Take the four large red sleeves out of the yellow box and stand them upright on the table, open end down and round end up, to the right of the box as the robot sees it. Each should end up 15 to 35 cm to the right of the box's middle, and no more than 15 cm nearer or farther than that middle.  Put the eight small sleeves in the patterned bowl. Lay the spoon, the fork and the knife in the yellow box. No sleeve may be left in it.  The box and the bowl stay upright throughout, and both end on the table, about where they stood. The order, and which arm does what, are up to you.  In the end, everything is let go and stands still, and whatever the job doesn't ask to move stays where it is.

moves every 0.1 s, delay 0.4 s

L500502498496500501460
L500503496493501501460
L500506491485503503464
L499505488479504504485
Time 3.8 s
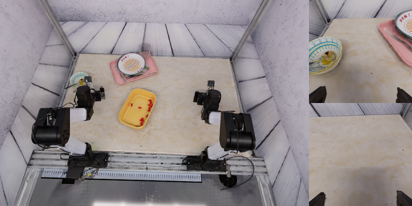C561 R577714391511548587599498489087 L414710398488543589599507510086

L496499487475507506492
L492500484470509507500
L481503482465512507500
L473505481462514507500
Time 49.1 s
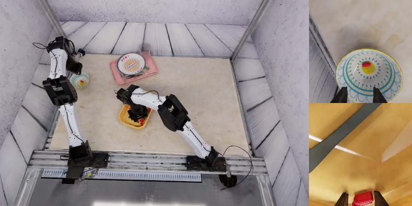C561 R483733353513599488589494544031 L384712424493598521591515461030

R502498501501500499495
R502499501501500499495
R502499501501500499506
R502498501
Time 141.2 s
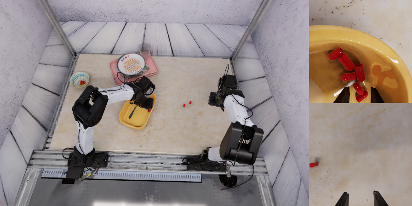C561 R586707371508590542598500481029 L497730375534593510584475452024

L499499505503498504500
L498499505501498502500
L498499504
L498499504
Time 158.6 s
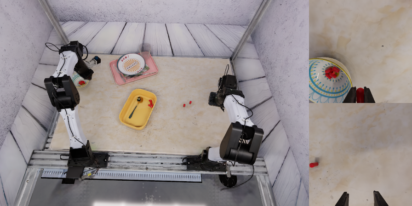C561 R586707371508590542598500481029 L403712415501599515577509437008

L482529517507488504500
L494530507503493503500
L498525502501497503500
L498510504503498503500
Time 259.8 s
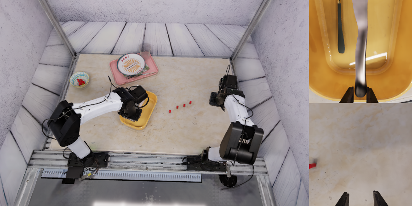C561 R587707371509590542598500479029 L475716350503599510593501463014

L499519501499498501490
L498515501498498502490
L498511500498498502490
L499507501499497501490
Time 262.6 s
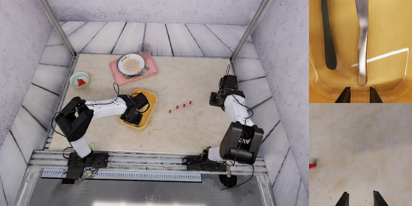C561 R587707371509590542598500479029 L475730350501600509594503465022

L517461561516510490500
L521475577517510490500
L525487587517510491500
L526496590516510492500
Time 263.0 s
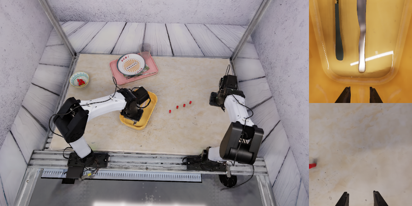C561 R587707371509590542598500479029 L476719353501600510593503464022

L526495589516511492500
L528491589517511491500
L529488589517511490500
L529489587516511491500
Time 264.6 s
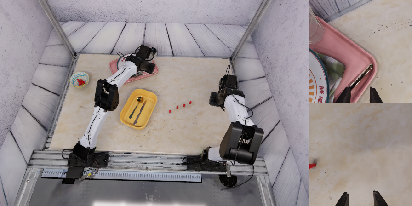C561 R587707371509590542598500479029 L499719441530578554586502450022

L510492509505504496500
L510488510506504496500
L509487510506504496500
L509490508505504496500
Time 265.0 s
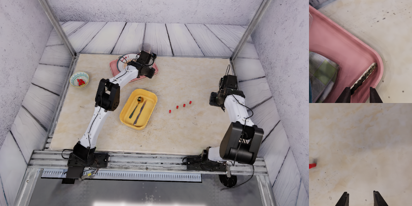C561 R587707371509590542598500479029 L499729441530579554586502449022

L507493506504503497500
L505496505503502498500
L502497503
L501498502
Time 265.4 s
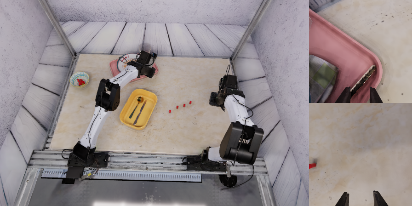C561 R587707371509590542598500479029 L500728442532577555585501448022

hold
hold
hold
hold
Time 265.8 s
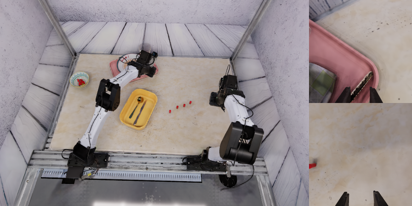C561 R587707371509590542598500479029 L502726443535575556584501446022

hold
L497504499498495501486
L495508498496490502486
L496511498496490502493
L498514496495491503500
L500515498496494502500
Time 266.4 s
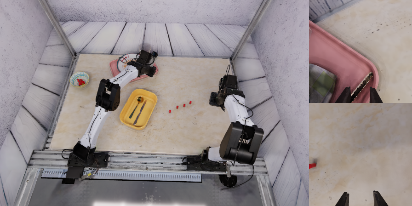C561 R587707371509590542598500479029 L502726444535575556584501446018

L502513501497496502500
L503511500498497501500
L503508499498498501500
L502508496498498501500
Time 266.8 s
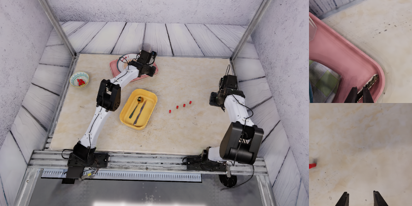C561 R587707371509590542598500479029 L500728445531575558588501452006

L502507496
L502507495
L501509495
L502511495498498501500
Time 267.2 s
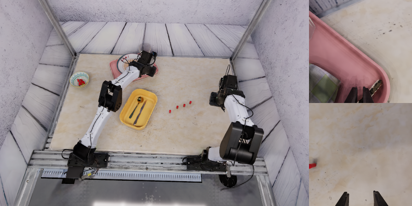C561 R587707371509590542598500479029 L501730447530576558588501453006

L501513494497498501500
L501513494497498501500
L501512494497498502500
L501511494498498502500
L501509494
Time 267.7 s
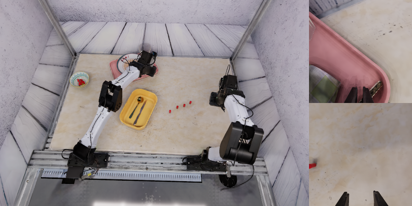C561 R587707371509590542598500479029 L501730447530575558588501453006

L502507494
L502506495
L501504495
L501504495
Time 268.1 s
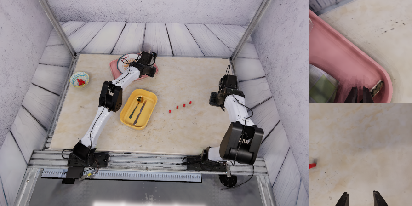C561 R587707371509590542598500479029 L501732447530576558588501453006

L500504495
L500504495
L500504495497501500500
L499504495497501501500
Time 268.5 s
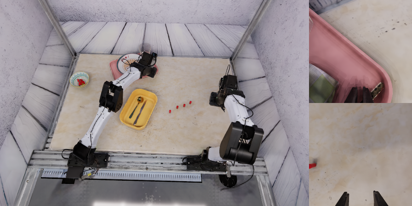C561 R587707371509590542598500479029 L501732447528576559589502455006

L499503495
L500502496
L500502496
L500502496
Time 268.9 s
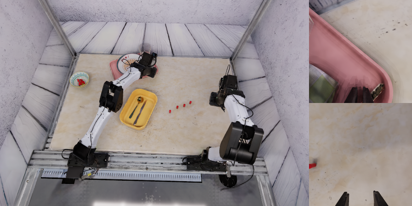C561 R587707371509590542598500479029 L501732447528575559589502455006

L500502496
L500502496
L500502496
L500502497
L500502497
L500502497
L500502499
L501502499
hold
L501497499
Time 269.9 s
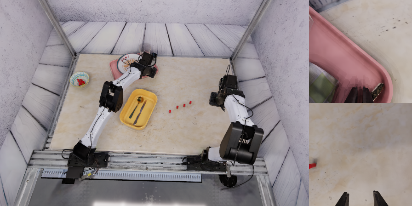C561 R587707371509590542598500479029 L501732447527576559589502455006

L501493498
L502491497
L503489497501500499500
L504489496
L505490495
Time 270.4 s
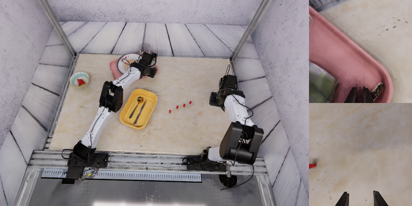C561 R587707371509590542598500479029 L500732446527577558589502455006

L505492498503500498500
L505494500504500498500
L506495503504500498500
L506497503503500498500
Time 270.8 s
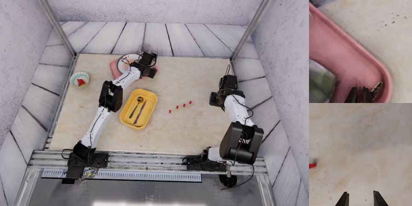C561 R587707371509590542598500479029 L500732444527578556589502455005

L505498503503500499500
L505500503503500499500
L505500503503500499500
L505500503503500499500
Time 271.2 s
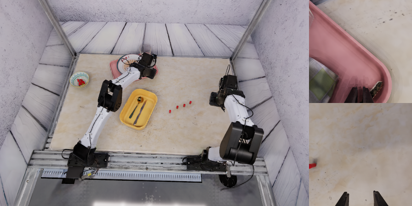C561 R587707371509590542598500479029 L500732443527578556589502455005

L505500503503500499500
L505500503503500499500
L505499502
L505499502
L504499501
L504499501
L504499501
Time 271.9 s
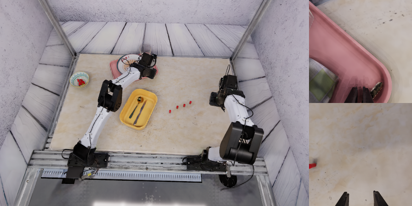C561 R587707371509590542598500479029 L500732444527578557589502455005

L504499501
L504499500
L503499501
L503499500
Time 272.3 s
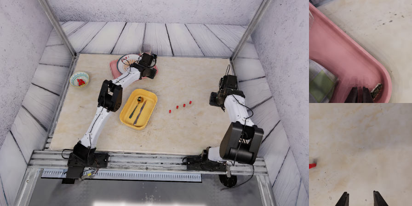C561 R587707371509590542598500479029 L500732444527577557589502455005

L502499500
L502499500
hold
hold
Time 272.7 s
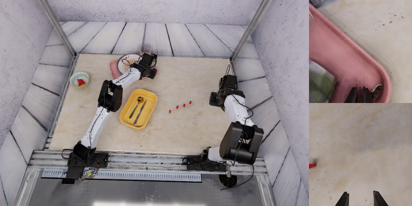C561 R587707371509590542598500479029 L501732444527577558589503455005

L501494499500503501500
L501489499501505504500
L500486499503510508500
L499483500505514511500
L498484502508520515500
L497484504510524519500
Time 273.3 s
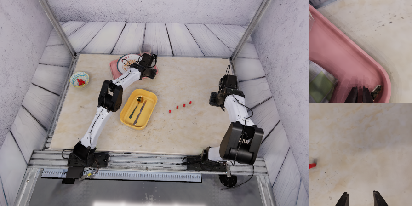C561 R587707371509590542598500479029 L501732444527577558589503455005

L495485504513530523500
L494486505515533526500
L492488506515534527500
L490488506515533526500
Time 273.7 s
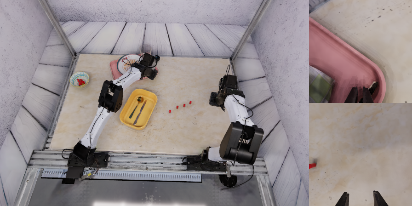C561 R587707371509590542598500479029 L502732442527578556583510445005

L488489506513527523500
L487489506511523520500
L487488507508515514500
L488488507506509510500
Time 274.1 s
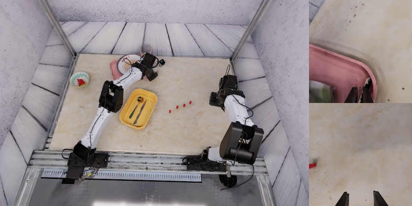C561 R587707371509590542598500479029 L504732440528578555554535423005

L488487507505504506500
L488487508504501504500
L488487508504500503500
L489486508503499502500
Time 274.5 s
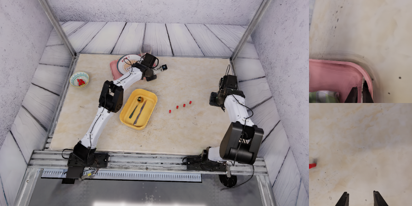C561 R587707371509590542598500479029 L504732439529579555529547417005

L489487508503498501500
L492487508503498501500
L495487507503499500500
L497488507503499499500
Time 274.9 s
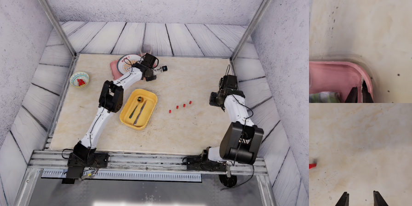C561 R587707371509590542598500479029 L503733438528579555524549416005

L498487508503499498500
L499489508503499498500
L501489508504499498500
L502489507504499498500
